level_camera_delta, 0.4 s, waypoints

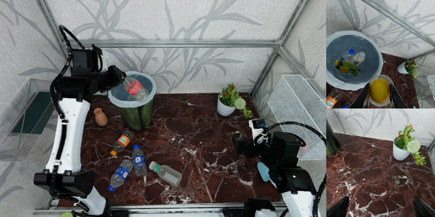R 337 629 369, -19 49 85, 97 -1 22, 90. L -164 446 532, 35 51 78, 83 -55 -2, 28. Camera 886, 0 77 64, 100 0 0

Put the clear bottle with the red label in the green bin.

R501519492493499501501 L500500500500500500472
